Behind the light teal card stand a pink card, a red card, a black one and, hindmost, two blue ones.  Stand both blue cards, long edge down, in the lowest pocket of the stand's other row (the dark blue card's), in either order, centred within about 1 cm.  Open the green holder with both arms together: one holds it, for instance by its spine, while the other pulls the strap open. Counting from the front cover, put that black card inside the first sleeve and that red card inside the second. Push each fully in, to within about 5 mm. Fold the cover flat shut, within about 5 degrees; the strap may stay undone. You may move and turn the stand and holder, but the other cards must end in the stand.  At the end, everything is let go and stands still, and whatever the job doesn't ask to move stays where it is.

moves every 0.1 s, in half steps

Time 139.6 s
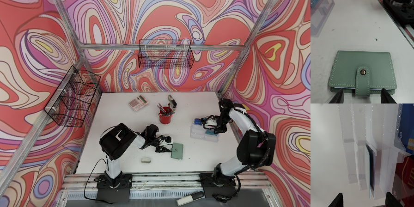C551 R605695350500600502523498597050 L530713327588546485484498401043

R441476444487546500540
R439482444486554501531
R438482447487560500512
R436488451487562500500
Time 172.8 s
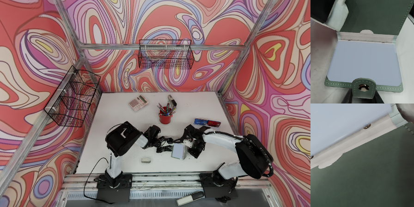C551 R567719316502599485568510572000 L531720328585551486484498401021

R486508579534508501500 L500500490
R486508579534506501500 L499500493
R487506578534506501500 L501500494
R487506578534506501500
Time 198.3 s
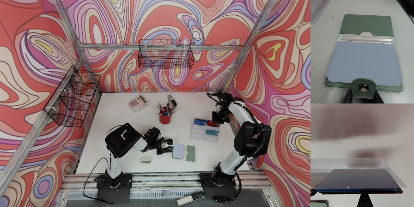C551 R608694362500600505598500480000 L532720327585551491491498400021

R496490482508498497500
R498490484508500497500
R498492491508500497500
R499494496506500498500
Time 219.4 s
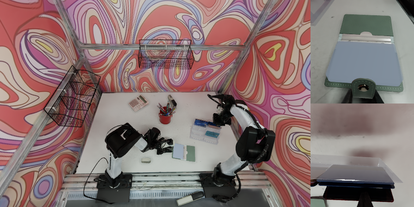C551 R608693358502600507598499479000 L532720327585551491491498400021

R494512482
R494512489494500502500
R496510495493500501500
R498510501493500501500
R499510508493500501500
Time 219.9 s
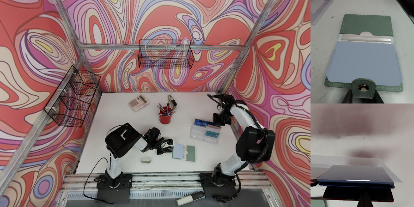C551 R609693358502600507598499479000 L532720327585551491491498400021

R499510506
R498510501
R497510500
R498510501
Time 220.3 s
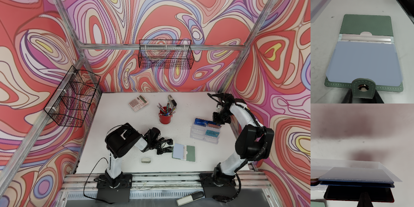C551 R609693360502600507598499479000 L532720327585551491491498400021

R498510501
R499508498
R499508498
R498508494494500502500
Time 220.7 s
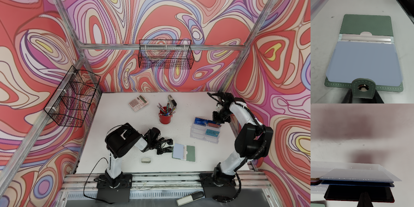C551 R609693362502600507598499479000 L532720327585551491491498400021

R497508492
R497508490
R497508490
R497508490
R497508490
R495508491
R495508491
R495508491
R497508490
R497508492
R495508491
R496506488
R495506486
R495506484
R494506482
R492506481
R493506478
R492506476
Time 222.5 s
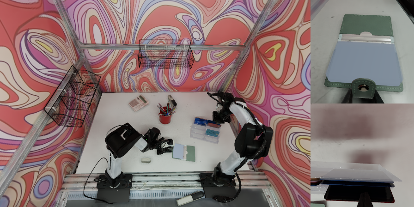C551 R609693362502600507598499479000 L532720327585551491491498400021

R492506476
R492506476
R492506476
R493506478
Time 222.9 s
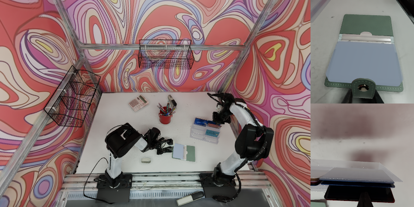C551 R609693361502600507598500479000 L532720327585551491491498400021

R493506478
R494506479
R492504481
R494504482
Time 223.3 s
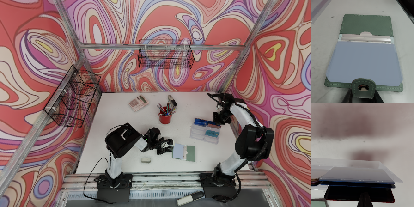C551 R609693360502600507598500479000 L532720327585551491491498400021

R495498484
R495492484
R495486484
R496480488
R495480486499502498500
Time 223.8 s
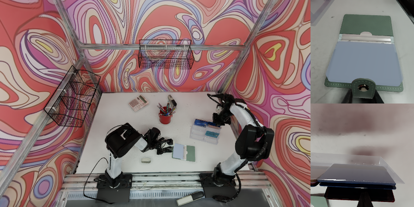C551 R608693358500600503598500479000 L532720327585551491491498400021

R493482488499506498500
R492482483499508498500
R490482480496510498500
R490482480496508498500
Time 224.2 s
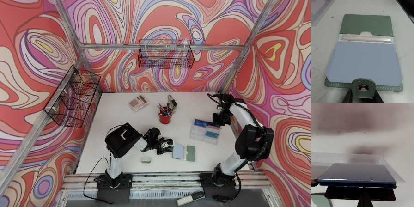C551 R608693357500600502597500477000 L532720327585551491491498400021

R489482476494508499500
R492482476496510498500
R494482479497508500500
R495482484499506498500
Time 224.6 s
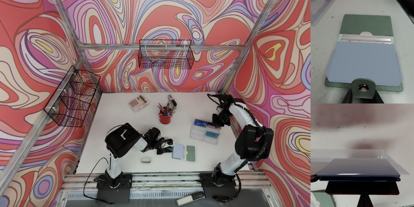C551 R606693355500600498596500473000 L532720327585551491491498400021

R496482485
R496482488
R497482490
R498482497
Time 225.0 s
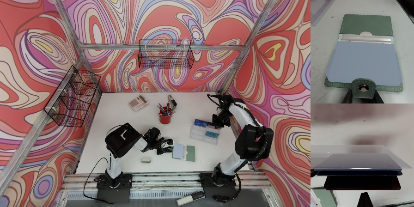C551 R606693353499600496596500472000 L532720327585551491491498400021

R500482500508502497500
R501484502508500497500
R502486503506500498500
R502494503
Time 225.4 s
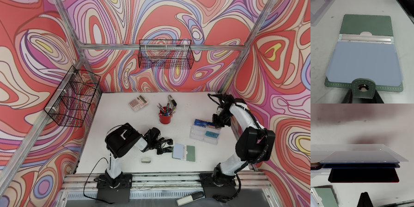C551 R605690353499600498596500472000 L532720327585551491491498400021

hold
R502502503
R502502503
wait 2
R501506502503500498500
R501510502506500498500
R502516499508502497500
R500518497510502497500
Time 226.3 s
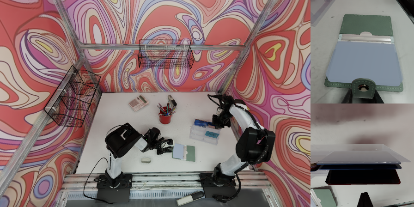C551 R605692352500600499596500472000 L532720327585551491491498400021

R500516500512502496500
R501514504512502496500
R501510507510502497500
R502508509508502497500
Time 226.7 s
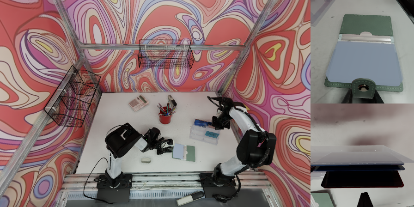C551 R605694352501600502596500471000 L532720327585551491491498400021

R503504513506502498500
R505502516
R506502521
R507502525
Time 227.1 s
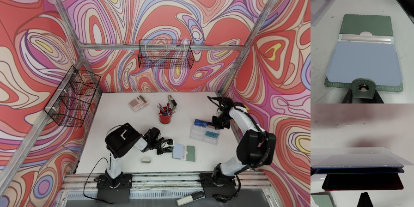C551 R605694353501600504596500471000 L532720327585551491491498400021

R507502525
R508506524
R509506521
R509506521
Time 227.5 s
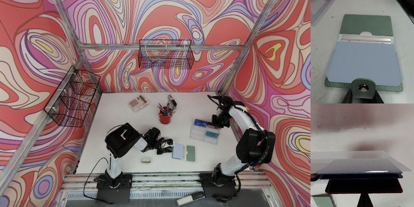C551 R606693355501600504596500471000 L532720327585551491491498400021

R509506521
R508506519
R508506519
R505506516
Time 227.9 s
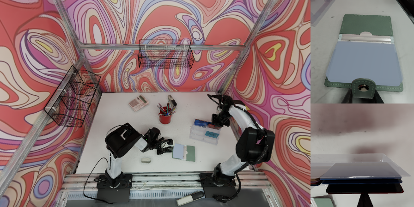C551 R606693356502600505596500471000 L532720327585551491491498400021

R505506514
R506506511
R506506511
R505508509
R505508509
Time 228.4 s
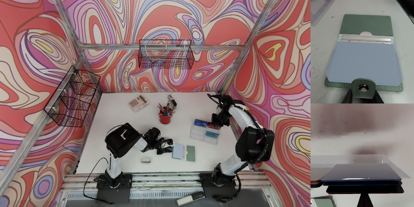C551 R606693357502600505596500471000 L532720327585551491491498400021

R506506508
R505502506
R505500506
R502500503
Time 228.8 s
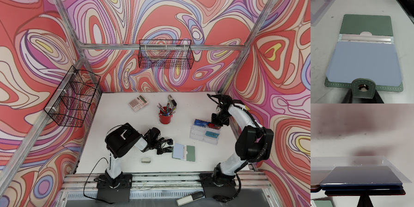C551 R606694357502600504596500471000 L532720327585551491491498400021

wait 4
R501500502
hold
R502500503
R501500504
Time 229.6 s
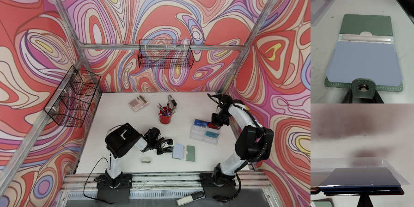C551 R607694358502600505595500470000 L532720327585551491491498400021

hold
hold
R499496498
R499492498
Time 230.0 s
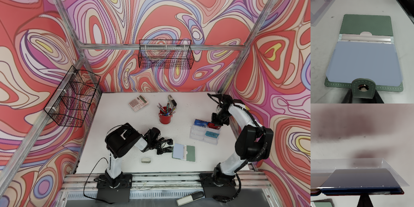C551 R607694359502600505595500470000 L532720327585551491491498400021

R499490498
R499488496
R498488491
R499490488
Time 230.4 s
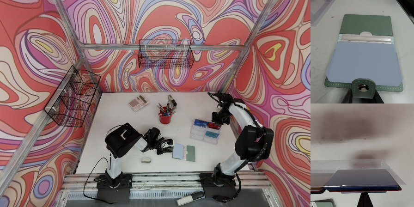C551 R607692359502600506595500470000 L532720327585551491491498400021

R498492491
R499496496
R499498496
R499500493
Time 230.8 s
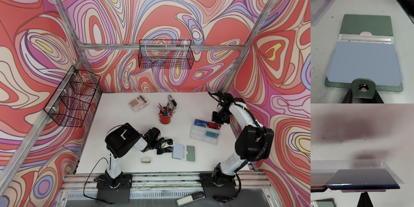C551 R607691360502600507595500470000 L532720327585551491491498400021

R498502491
R498500491
R498502491
R499502493
R499500496
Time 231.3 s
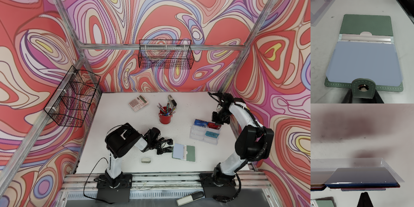C551 R607691359502600505596500471000 L532720327585551491491498400021

hold
hold
hold
hold
R501500504498500501500
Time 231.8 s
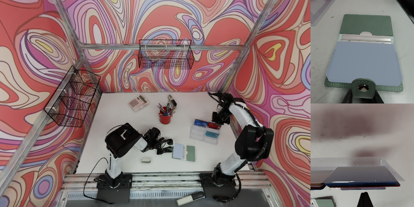C551 R607691359502600504596500471000 L532720327585551491491498400021

R502500506
R503502508494500502500
R502502506494500502500
hold
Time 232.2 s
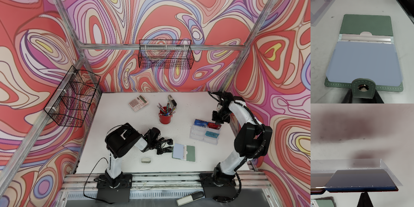C551 R608692361502600502596499471000 L532720327585551491491498400021

hold
R496500495
R498500497
hold
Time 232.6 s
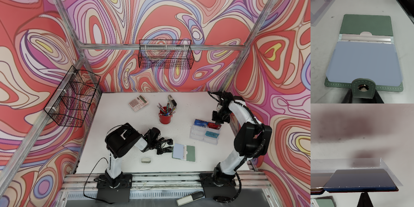C551 R608692360501600501596499471000 L532720327585551491491498400021

R497502500
R499502498
R499504498
R499506498
R499508498
R499508498
R499510498
R499510498
R499510498
R499510498
R499510498
R499506498
hold
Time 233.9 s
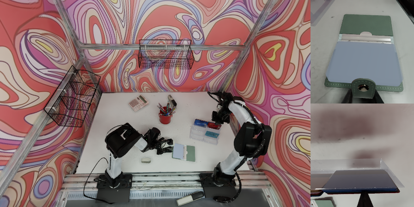C551 R608692360502600502596499471000 L532720327585551491491498400021

hold
R499502496
R498502494
R498500494
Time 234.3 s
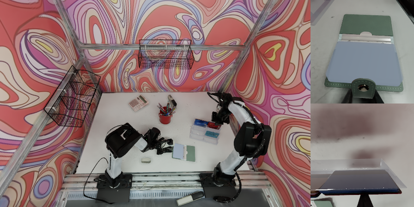C551 R608694360502600501596499471000 L532720327585551491491498400021

R498494501
R500492503
R500492503
R500494503
